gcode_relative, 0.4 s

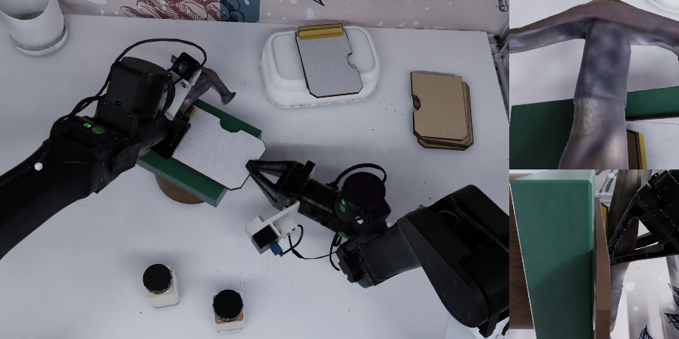R 351 -21 126, 50 87 -1, 1 1 100, 5. L 437 117 148, 69 -21 -70, -50 -83 -24, 31. Camera -12 4 833, 45 -3 -89, 1 -100 4

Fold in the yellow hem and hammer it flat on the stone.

T1 G91 G1 X0.0 Y0.0 Z0.0 A0.0 B0.0 C0.0 S0.0
T2 G91 G1 X-6.2 Y-12.0 Z18.3 A0.4 B0.3 C-1.4 S0.5
